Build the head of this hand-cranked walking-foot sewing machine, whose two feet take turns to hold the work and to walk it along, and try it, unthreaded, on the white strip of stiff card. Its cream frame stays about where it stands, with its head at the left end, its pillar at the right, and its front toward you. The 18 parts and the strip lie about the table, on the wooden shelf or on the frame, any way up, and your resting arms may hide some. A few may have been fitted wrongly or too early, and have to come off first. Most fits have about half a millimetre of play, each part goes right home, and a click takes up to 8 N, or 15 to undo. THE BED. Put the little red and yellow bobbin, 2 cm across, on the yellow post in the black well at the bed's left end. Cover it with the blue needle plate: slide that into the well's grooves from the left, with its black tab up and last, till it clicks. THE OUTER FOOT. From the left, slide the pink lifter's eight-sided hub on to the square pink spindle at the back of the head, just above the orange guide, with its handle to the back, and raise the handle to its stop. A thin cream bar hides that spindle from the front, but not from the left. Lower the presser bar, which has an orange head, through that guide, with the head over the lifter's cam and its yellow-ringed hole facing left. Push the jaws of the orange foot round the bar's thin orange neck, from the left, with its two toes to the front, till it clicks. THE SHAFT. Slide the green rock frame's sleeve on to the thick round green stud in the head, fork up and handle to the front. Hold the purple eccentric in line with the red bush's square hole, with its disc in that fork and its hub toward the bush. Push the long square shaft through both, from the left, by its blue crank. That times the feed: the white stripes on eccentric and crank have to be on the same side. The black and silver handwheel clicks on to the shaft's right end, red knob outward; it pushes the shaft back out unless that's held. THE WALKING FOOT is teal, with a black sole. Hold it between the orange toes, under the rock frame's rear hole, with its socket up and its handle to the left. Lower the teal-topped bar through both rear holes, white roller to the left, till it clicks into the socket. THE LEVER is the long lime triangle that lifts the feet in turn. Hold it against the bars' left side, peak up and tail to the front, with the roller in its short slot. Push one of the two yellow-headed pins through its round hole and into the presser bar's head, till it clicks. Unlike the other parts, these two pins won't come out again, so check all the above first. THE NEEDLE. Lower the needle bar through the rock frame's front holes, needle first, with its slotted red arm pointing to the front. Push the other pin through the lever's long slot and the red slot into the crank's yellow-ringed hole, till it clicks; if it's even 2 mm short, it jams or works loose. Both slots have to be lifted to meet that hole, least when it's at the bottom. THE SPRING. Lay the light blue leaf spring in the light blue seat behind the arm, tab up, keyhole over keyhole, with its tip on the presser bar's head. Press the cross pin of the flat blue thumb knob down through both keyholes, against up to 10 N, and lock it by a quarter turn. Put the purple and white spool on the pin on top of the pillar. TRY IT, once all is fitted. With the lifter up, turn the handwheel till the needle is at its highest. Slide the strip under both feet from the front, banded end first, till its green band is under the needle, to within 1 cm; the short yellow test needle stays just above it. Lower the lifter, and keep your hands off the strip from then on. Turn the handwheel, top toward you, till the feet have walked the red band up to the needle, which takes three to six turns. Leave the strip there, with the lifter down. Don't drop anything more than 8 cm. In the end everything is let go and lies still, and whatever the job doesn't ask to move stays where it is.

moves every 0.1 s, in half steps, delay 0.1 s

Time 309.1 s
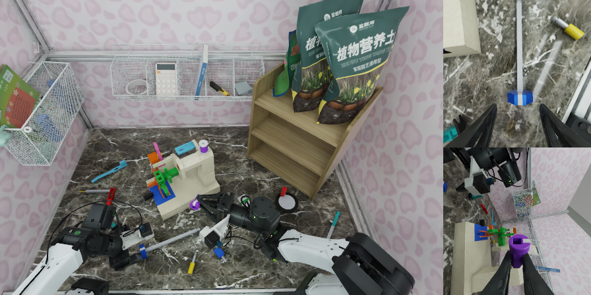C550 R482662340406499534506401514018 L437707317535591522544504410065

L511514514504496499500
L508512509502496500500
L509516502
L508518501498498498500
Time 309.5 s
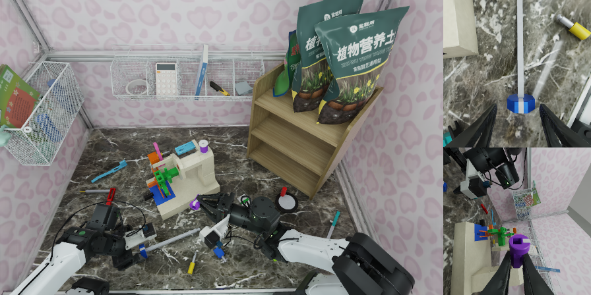C550 R482662340406499534506401514018 L438709317535591522544504411065

L508520499496498499500
L507514503
L507508505
L507502505
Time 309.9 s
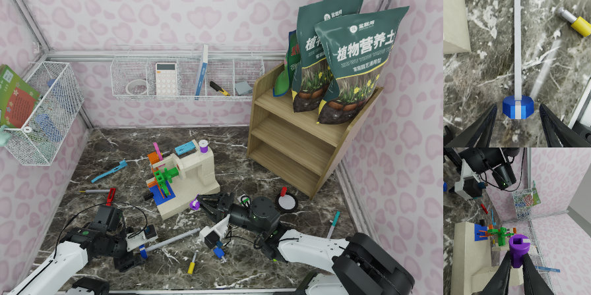C550 R482662340406499534506401514018 L438712316535592519545502411065

L507502505
L507502503
L507502505
L505502503
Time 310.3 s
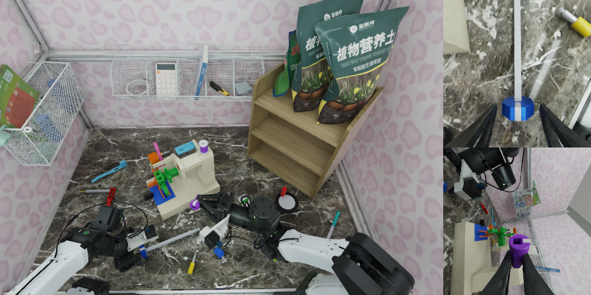C550 R482662340406499534506401514018 L438712317535592519545502411065

L503502504
hold
hold
hold
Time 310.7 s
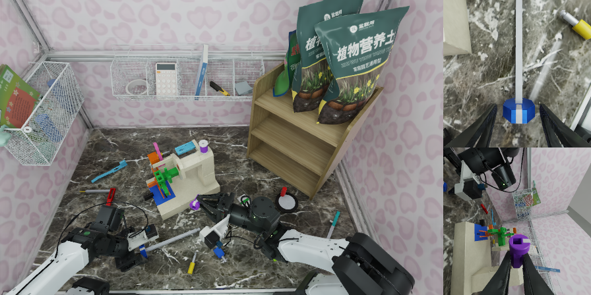C550 R482662340406499534506401514018 L439713317535591520546502411065

hold
hold
L500500498500502500460
L500500498500502500460
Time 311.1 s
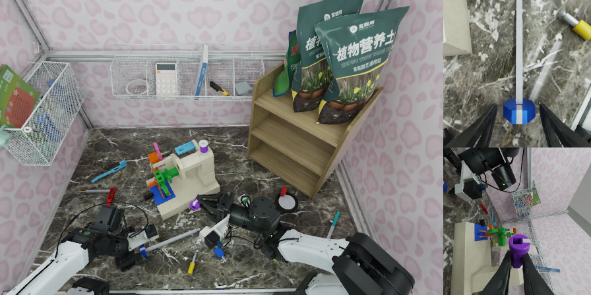C550 R482662340406499534506401514018 L439713317535591520546502411055

L500500498500502500460
L500500498500502500460
L500500498500500500460
L500500498500500500460
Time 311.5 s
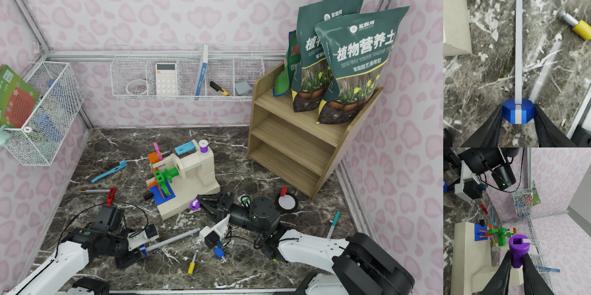C550 R482662340406499534506401514018 L439713317535591520546502411044

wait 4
R491498528502516500490 L497492486494502503490
R482494556504530497490 L494482477489502504490
R472492578505542495490 L493452475492506503490
R463482586509546494490 L492424477498512502490
R475484566507536495490 L494430487502510500490
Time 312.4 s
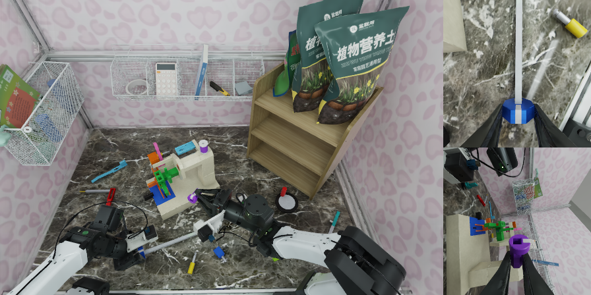C550 R480663347411500545506401512018 L439710314535592516544499410044

R475490562506538491490 L484426489512522500490
R471492562506542489490 L473426485516530499490
R462490558504540489490 L465412488508532499490
R467494553504538489490 L466404490496530499490
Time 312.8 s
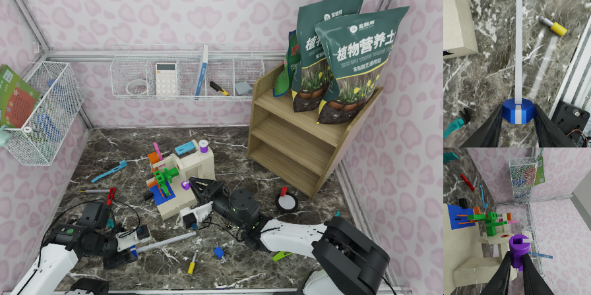C550 R476660356420501560504400507018 L434700313534592519538505408044

R476496545504536489490 L470408489485528497490
R474498537502532489490 L471418497480516491490
R471500532502528491490 L470422505481504487490
R471498530503526493490 L471420518483496485490
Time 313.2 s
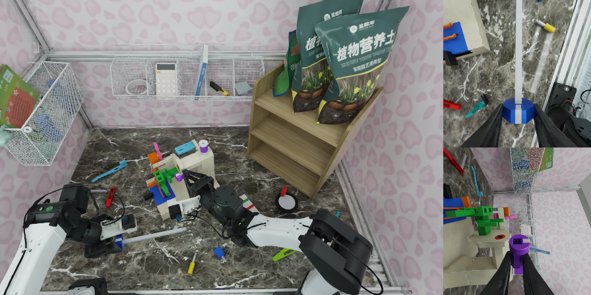C550 R472659361429503571501400504018 L428688315534593513531502405044

R478500522501520496490 L484440511489498486490
R477500520501518496490 L484448523497494484490
R475498519501516496490 L479454532503488485490
R467496518502514498490 L471450552509482484490
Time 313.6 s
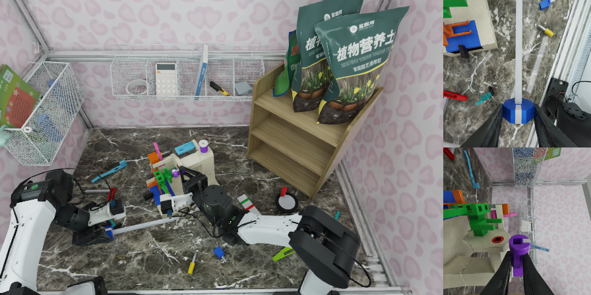C550 R470659365438504578498400503018 L421680321537593508536494407044

R465498519502514498490 L467450561514480487490
R465502519502514498490 L468456557516480487490
R472502515500510498490 L479464542514486489490
R474510515500508498490 L483468538514488489490
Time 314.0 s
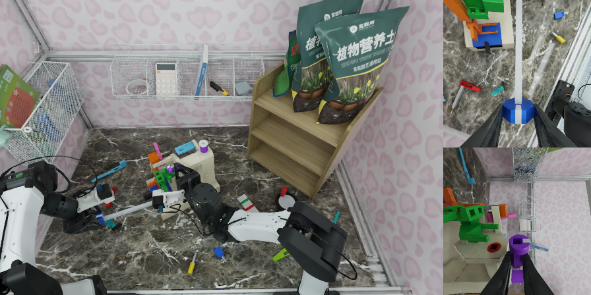C550 R466659368443503582497400502018 L415675328538591515545496411044

R474514513500506498490 L482468536515490491490
R474514511 L484472533513492492490
R478508504 L486472533513492494490
R484500499 L490474532513492494490
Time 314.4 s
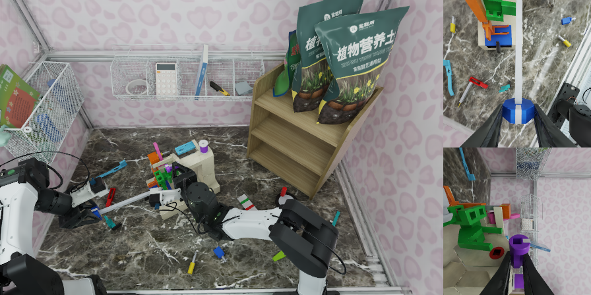C550 R464661370446505584496400503018 L411673332539590521550498414044

R484500499 L490474532513492494490
R483500497 L491474528513492494490
R483500497 L501476526511494494490
R486500499 L511478524509496494490
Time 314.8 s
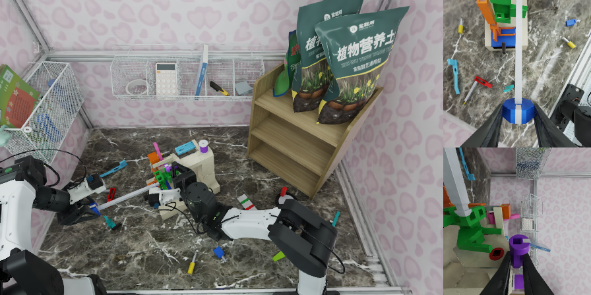C550 R464661370446505584496400503018 L409672335539589524552500415044

R492498499 L517478523507496495490
R498496500 L519478525507498495490
R500496500 L516478521507498495490
L510478519507496495490
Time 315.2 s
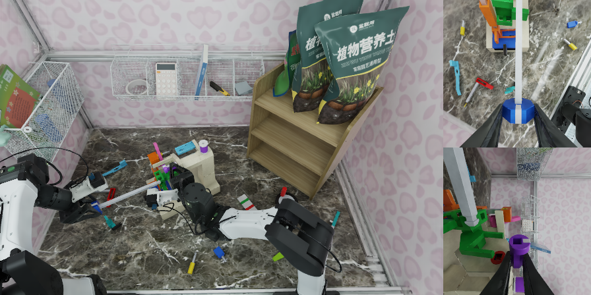C550 R462662370446505584496400503018 L411672337539589525552501415044

L507480517507496495490
L507480515507496495490
L507480515507498495490
L506480513507498495490
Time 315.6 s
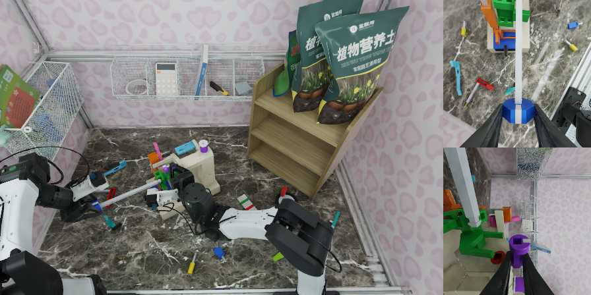C550 R462662370446505584496400503018 L411672337539589525553501415044

L506482511505498495490
L505490507
L505496503
hold
